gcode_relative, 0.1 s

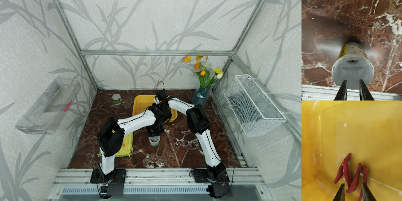R 451 41 37, 15 55 -82, 10 -83 -54, 25. L 215 30 110, -1 0 -100, 18 -98 -1, 18. Camera -128 59 868, 64 -1 -76, 0 -100 0

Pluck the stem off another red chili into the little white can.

T1 G91 G1 X-0.6 Y-0.7 Z2.9 A0.7 B0.2 C0.1 S27.6
T2 G91 G1 X-0.6 Y2.3 Z0.5 A0.0 B0.0 C-0.3 S18.9
